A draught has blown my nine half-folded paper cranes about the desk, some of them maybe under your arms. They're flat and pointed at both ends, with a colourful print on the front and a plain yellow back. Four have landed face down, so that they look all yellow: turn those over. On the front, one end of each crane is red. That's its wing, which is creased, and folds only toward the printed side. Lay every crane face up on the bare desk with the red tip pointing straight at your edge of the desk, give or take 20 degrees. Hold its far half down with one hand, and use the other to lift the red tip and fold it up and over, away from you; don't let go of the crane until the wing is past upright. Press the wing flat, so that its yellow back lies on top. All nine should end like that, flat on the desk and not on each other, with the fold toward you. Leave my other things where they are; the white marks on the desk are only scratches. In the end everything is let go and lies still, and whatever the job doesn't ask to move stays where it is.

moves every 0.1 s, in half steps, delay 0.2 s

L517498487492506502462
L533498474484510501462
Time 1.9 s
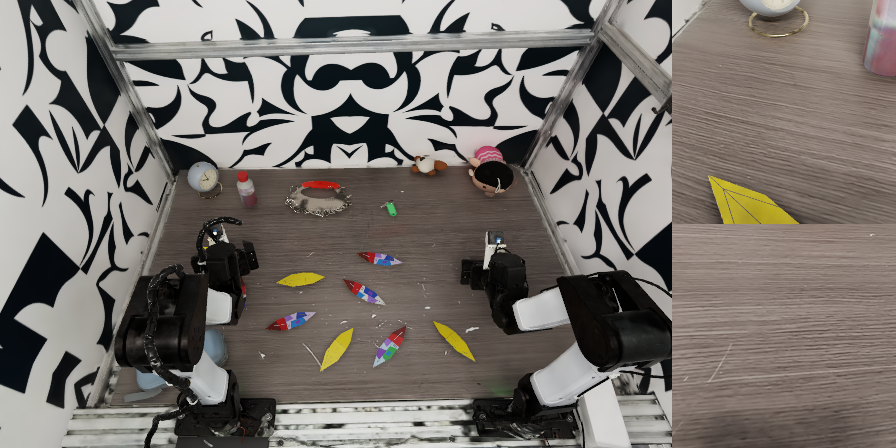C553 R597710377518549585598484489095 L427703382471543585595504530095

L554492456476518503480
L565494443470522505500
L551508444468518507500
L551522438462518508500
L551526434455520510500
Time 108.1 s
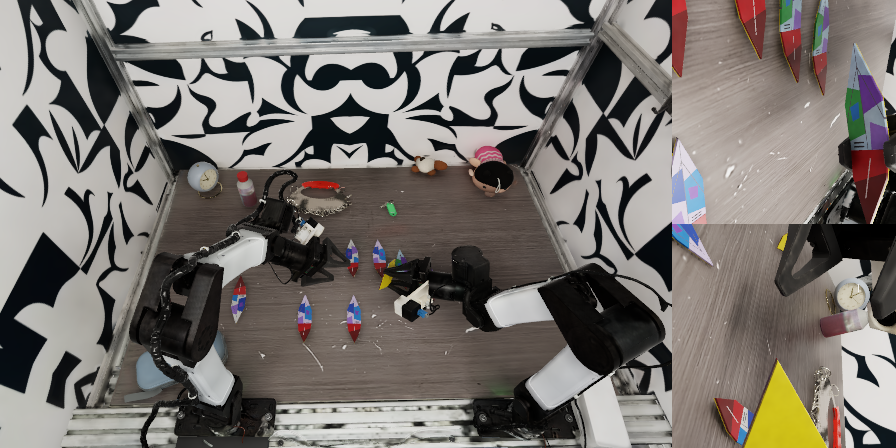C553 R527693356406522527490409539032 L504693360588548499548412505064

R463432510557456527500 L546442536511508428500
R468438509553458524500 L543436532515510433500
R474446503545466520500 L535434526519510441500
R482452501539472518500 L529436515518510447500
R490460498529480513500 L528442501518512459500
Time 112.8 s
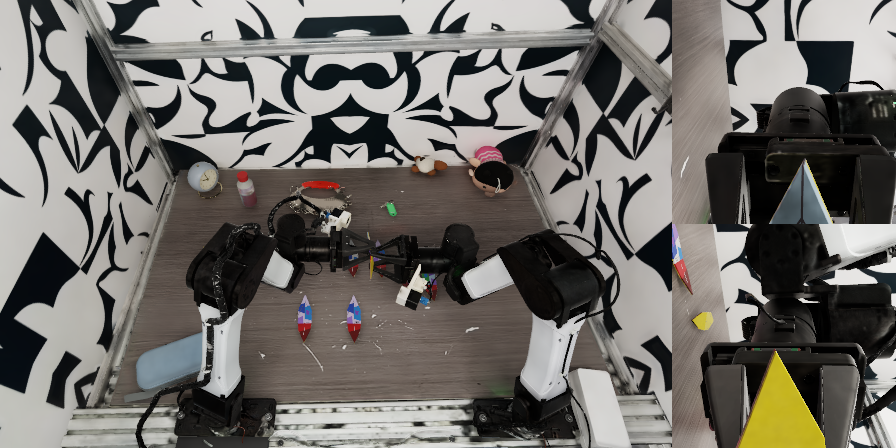C553 R521683361400500501500400502057 L522685368600500499500400501032

R523502487 L466504498499502520500
R507502484500494500500 L474502497500504534500
R503502484 L474502503502506544500
R503504486 L470514509500504552500
R503504486 L464536504491502562500
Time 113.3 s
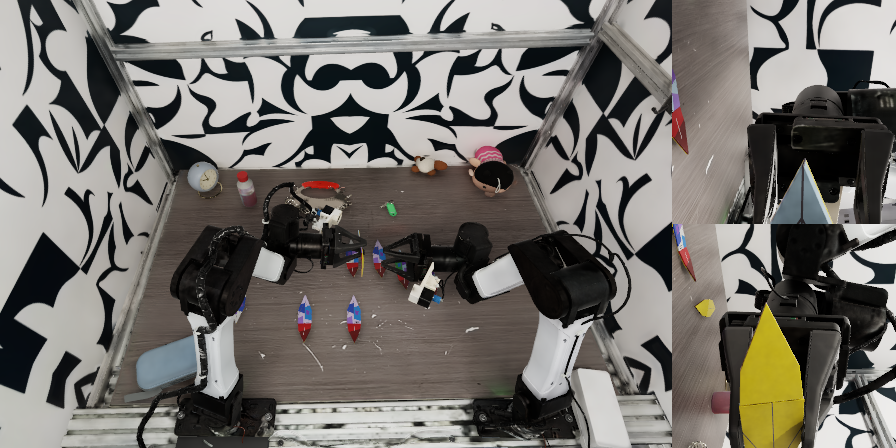C553 R527683361400500502500400502057 L517685371600510501510400500032

R500502490 L458554498487500567500
R500500494 L454552492487500569500
L450552490487500569500
L451562486485500567500
L453570488483500565500
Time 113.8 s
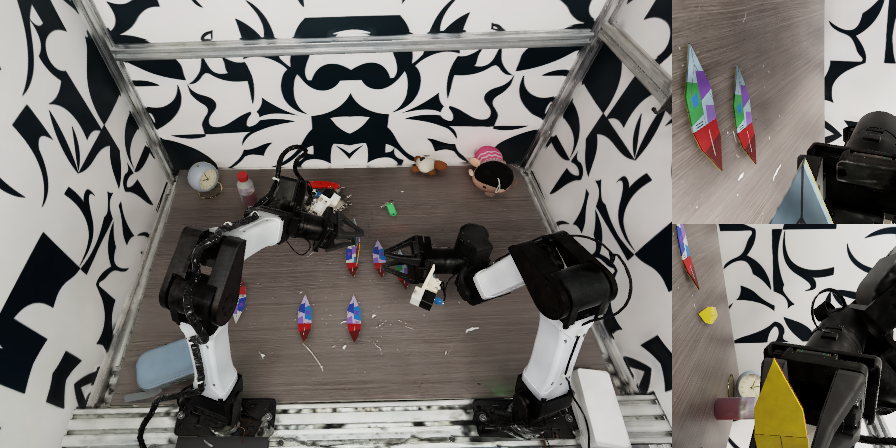C553 R527683360400500500500400502057 L513686378591541503541409496032

L454568490483500565500
L456562494485500563500
L458556494487500563500
L458548496489498562500
L454544496489498564500
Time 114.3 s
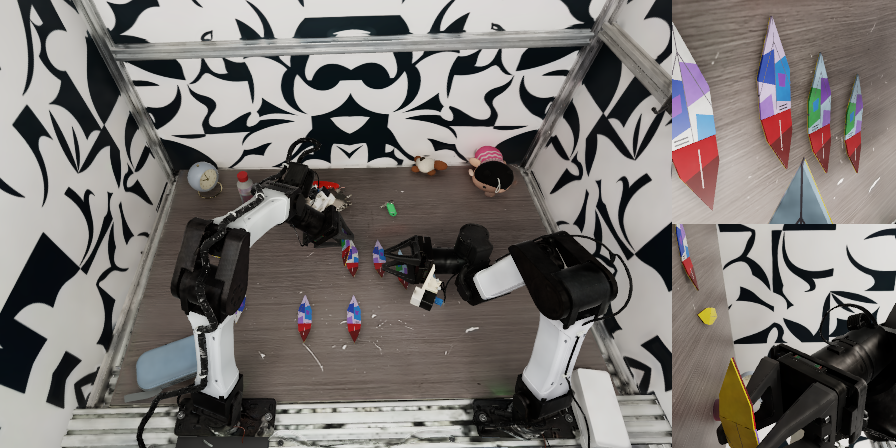C553 R527683360400500500500400502057 L506695382567574502574433498032

L454534498489498564500
L452528500489496564500
L450526498489496564500
L446526493489494564500
L448548492487494561500
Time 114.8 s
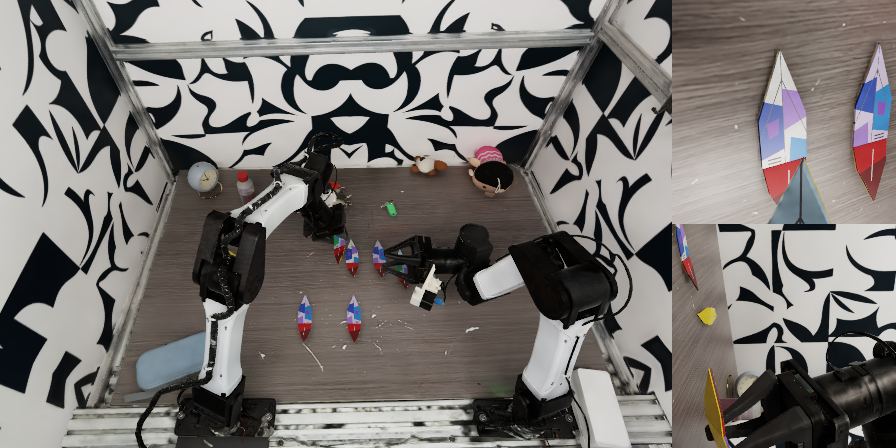C553 R527683360400500500500400502057 L502699386540592503592460498032

L448570492487492559500
L453578488488492549500
L459574486488492539500
L467542486493492526500
L475520487495492516500
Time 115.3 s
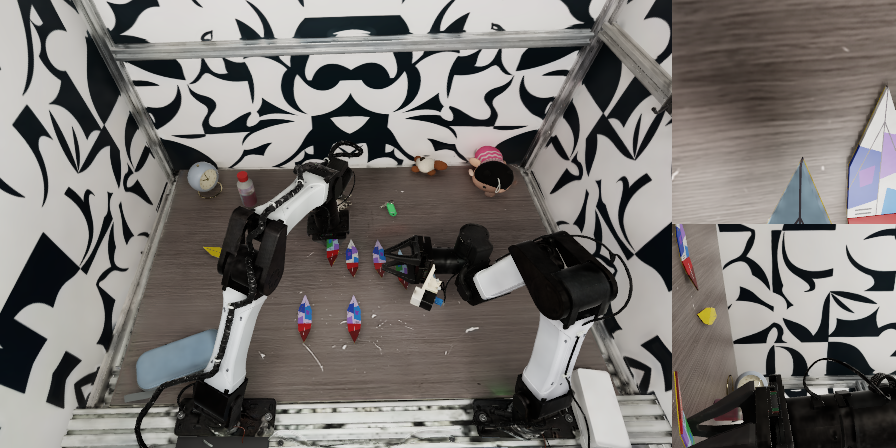C553 R527683360400500500500400502057 L496711389508600501600492497032

L483508487496492510500
L487506483494492508500
L487506481492492508500
L489508481492492506500
L489522483492494506500
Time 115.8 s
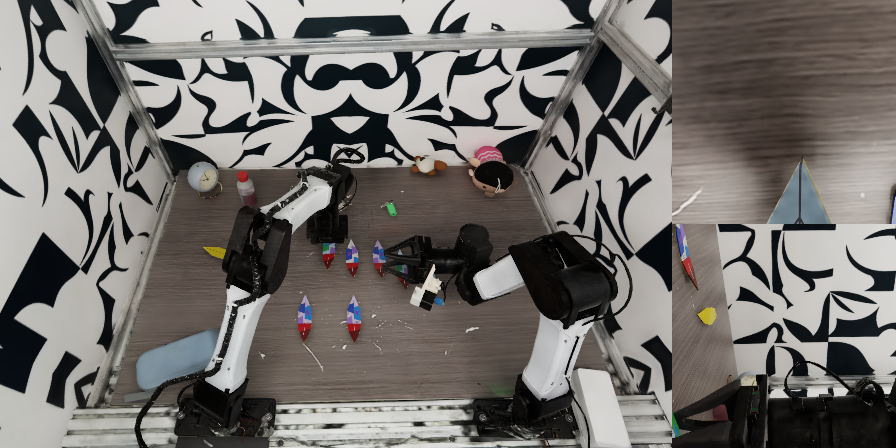C553 R527683360400500500500400502057 L494713389503600501600497498032

L491536486494496504500
L493542486494498504500
L494542492
L498534498
L500528500
